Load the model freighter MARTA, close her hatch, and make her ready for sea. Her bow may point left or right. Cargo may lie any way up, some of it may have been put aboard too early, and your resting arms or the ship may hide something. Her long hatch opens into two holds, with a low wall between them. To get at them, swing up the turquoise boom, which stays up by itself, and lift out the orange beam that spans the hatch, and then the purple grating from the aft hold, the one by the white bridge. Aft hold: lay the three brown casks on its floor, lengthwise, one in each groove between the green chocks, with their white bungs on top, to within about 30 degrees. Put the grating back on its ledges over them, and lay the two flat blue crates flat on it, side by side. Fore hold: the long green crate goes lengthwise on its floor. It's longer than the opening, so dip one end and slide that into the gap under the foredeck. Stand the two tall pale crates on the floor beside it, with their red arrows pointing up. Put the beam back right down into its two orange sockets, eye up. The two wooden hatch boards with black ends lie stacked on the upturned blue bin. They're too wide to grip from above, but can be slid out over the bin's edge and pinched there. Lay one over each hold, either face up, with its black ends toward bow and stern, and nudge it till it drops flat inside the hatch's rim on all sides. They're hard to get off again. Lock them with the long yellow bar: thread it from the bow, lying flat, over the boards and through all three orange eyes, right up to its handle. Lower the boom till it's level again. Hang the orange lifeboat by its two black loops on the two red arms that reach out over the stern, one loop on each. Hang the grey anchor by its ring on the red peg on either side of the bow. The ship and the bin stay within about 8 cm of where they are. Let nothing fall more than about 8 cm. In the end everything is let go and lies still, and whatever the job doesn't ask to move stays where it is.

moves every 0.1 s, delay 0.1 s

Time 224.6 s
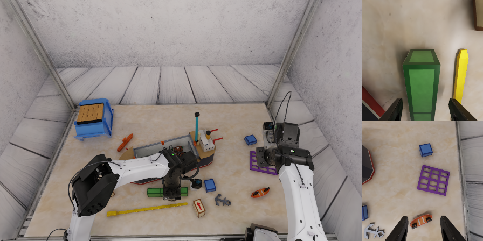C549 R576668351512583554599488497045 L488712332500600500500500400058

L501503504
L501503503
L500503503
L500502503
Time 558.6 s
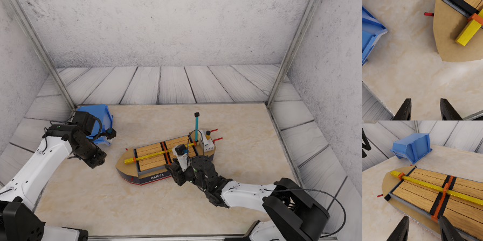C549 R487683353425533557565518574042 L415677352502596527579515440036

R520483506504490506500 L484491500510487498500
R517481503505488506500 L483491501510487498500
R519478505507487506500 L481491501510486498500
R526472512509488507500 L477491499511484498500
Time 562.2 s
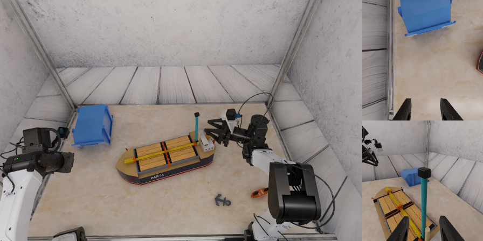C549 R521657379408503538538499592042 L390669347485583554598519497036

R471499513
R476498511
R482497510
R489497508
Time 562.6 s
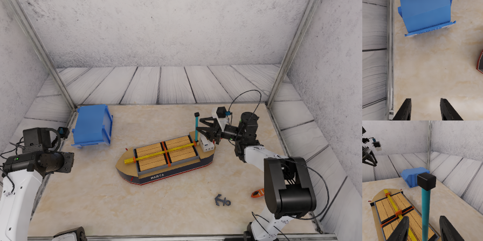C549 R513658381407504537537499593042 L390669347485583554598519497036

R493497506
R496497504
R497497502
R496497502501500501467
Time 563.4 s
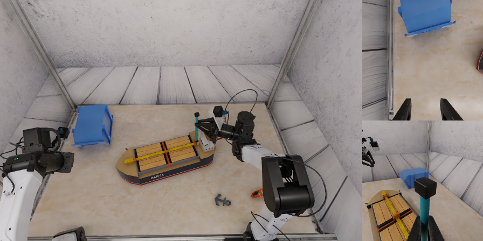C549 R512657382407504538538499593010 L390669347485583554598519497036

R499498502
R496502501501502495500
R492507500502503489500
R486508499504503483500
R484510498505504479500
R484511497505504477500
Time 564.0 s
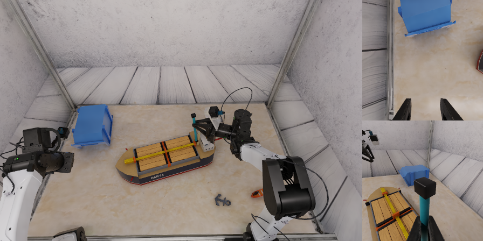C549 R507658382408512537536491593011 L390669347485583554598519497036

R485512497506504475500
R486513497506504474500
R487514497507505474500
R489514497507505474500
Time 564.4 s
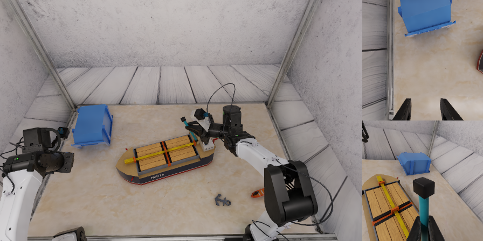C549 R501660380413529539533477592011 L390669347485583554598519497036

R490514498507505475500
R492515499507504475500
R493515499507504475500
R494515500508504476500
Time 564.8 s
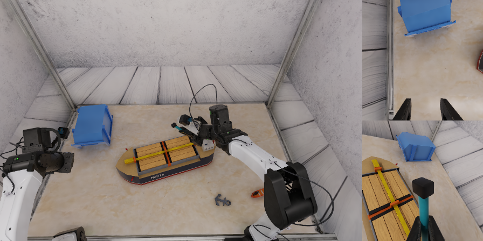C549 R495665378422546543527463589011 L390669346485583553598519497036

R494515500508503476500
R495517500508502477500
R495518500508501477500
R496518501508501477500
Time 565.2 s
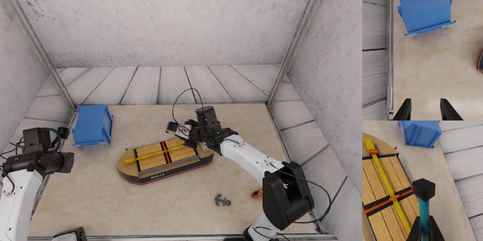C549 R491669377435559548520452585011 L390669346485583553598519497036

R496519501508501476500
R497519501508500476500
R497520502508500477500
R499520502507500477500
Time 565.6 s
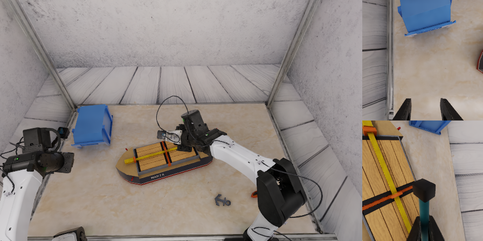C549 R488675376450568553508443582011 L390669346485583553598519497036

R500520502507500477500
R500520502507500477500
R500520502507499478500
R502514502505499484500
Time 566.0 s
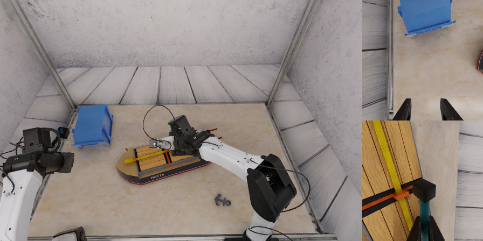C549 R486681375466574558495437578011 L390669346485583553598519497036

R502512502504499486500
R502511502503498488500
R501513501503498488500
R501512501502498490500
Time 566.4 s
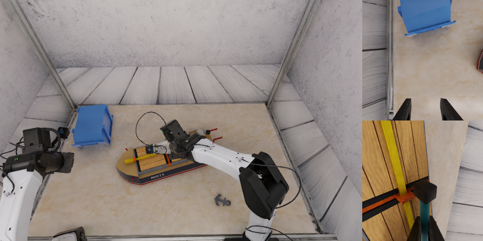C549 R485684375475575561487435575011 L390669346485583553598519497036

R500511501501497491500
R500511500501497492500
R499512500501497492500
R499511500500497493500
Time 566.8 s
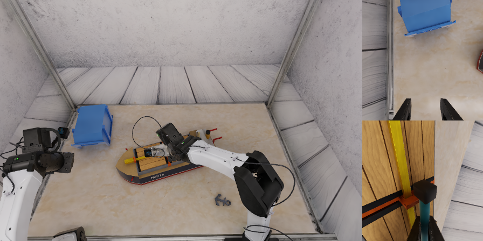C549 R485687375481575563482434573011 L390669346485583553598519497036

R500509500500497494500
R499508500499497495500
R499506500499497497500
R499506500499497498500
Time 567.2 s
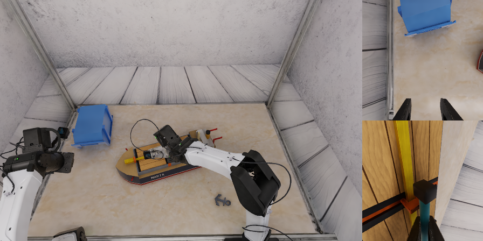C549 R485688375485575564479434572011 L390669346485583553598519497036

R499505500498497499500
R499505500498497499500
R499505500498497499500
R499505500498497499500
R499505500498497499500
R499505500499497499500
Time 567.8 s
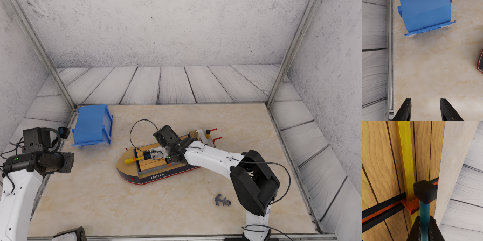C549 R485688375485575564478434572010 L390669346485583553598519497036

R499504499
R498504498
R498504498
R499504498
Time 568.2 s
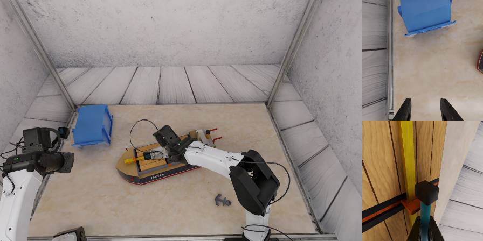C549 R485688375485575564477434572010 L390669346485583553598519497036

R499504499
R499503498499499500531
R498503498499499500531
R502502498499500499518
R507498498
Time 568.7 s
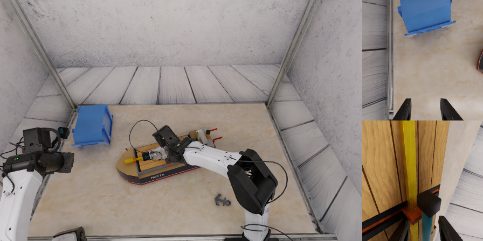C549 R483690375482576562476435572040 L390669346485583553598519497036

R508497498
R507498498
R508493494
R508490491
R510483485
R510476482500503499500
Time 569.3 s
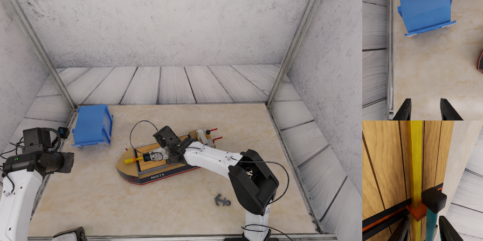C549 R485689373483577562475436573041 L390669346485583553598519497036

R512475480499506502500
R514478480498510504500
R521487483496516506500
R526496485494521508500
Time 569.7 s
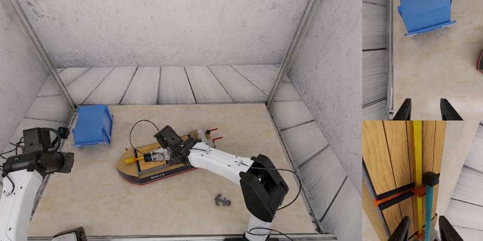C549 R488683368484577562481436575041 L390669346485583553598519497036

R530503486492524509500
R532504487492526510500
R533502487493527511500
R534501489494529511500
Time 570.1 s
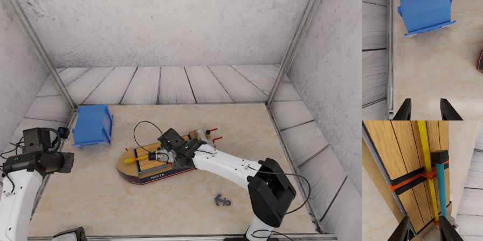C549 R495685363490581557501443582041 L390669346485583553598519497036

R535501490494530511500
R534502490494530511500
R534503490494530511500
R534502489495530511500
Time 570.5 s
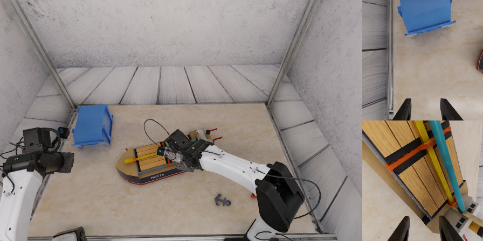C549 R504687360497585553528450582041 L390669346485583553598519497036

R532502489495530511500
R532502488495530511500
R531503488495529511500
R531504487495529511500
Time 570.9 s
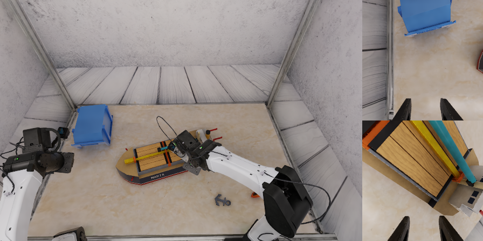C549 R514688357504587549554457573041 L390669346485583553598519497036

R530504487495529511500
R530504487495529510500
R529504487495529510500
R529504487496529510500
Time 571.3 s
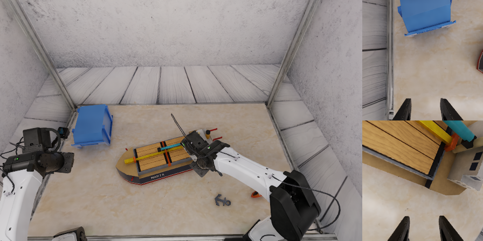C549 R523690354508590543575466557041 L390669346485583553598519497036

R529504486496529510500
R529504486496529510500
R529504487496529510500
R528504486496529509500
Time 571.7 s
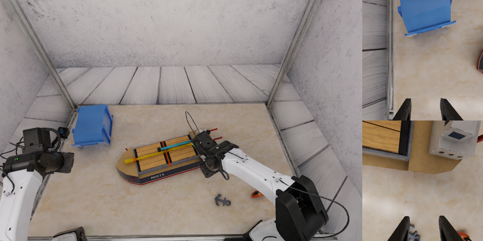C549 R531691352511592538590475535041 L390669346485583553598519497036

R528505486496529509500
R527505485496529509500
R527505485496529508500
R527504486497529508500
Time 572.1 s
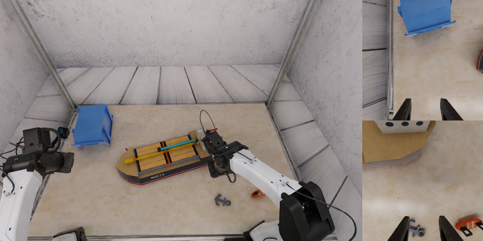C549 R540693348513594531598484509041 L390669346485583553598519497036

R527504486497529508500
R527505485497529508500
R526504485497528507500
R525505485497528507500
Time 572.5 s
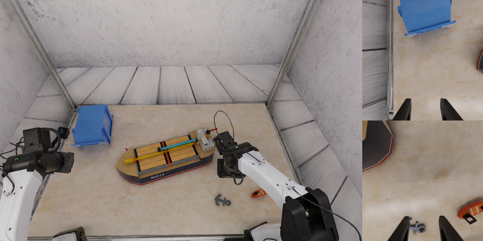C549 R549695345513596525598491482041 L390669346485583553598519497036

R526505485497528507500
R526505485496528507500
R525504485496528507500
R524504485497528506500
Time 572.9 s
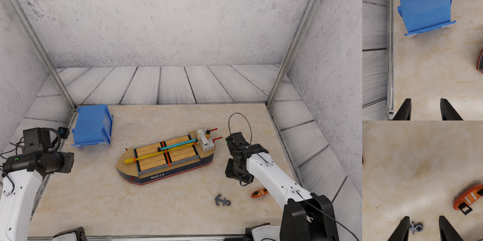C549 R557697342513597519590496456041 L390669346485583553598519497036

R524505484497528506507
R524505484497528506507
R525505485496528506506
R524505485496527506500
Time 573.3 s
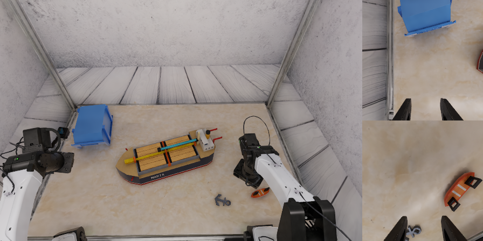C549 R565698339512598513574500432048 L390669346485583553598519497036

R524505485496527506505
R521506484496525505500
R514505486496519504500
R511505487495516504500
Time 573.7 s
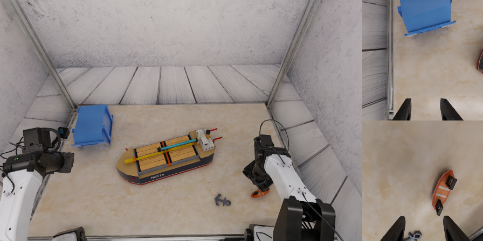C549 R573699337510599510554503416052 L390669346485583553598519497036

R510505489495514503500
R511505489495514503500
R509504490496512503500
R507502491496510502500
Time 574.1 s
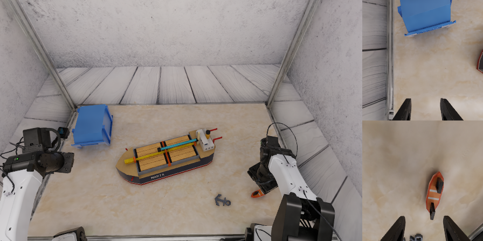C549 R577700335508599507543503410052 L390669346485583553598519497036

R506502491496510502500
R507503491496510502500
R508503491496511502500
R505502492497508502500
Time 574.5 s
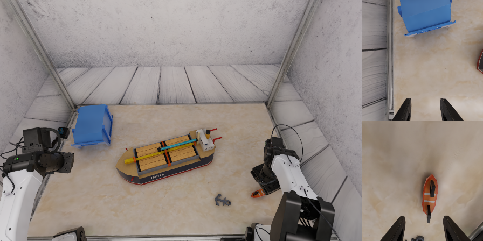C549 R579701334507600506536503407052 L390669346485583553598519497036

R502501493497505502500
R500500494497503501500
R500500494497503501500
R500500494497503501500
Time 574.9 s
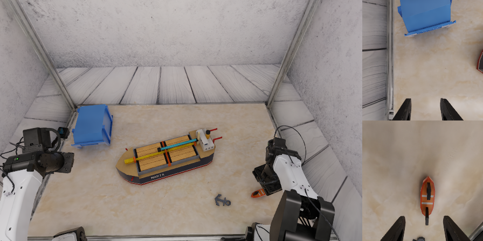C549 R579701334507600505533503406052 L390669346485583553598519497036

R500500494497502501500
R500500495497502501500
R500500497
hold
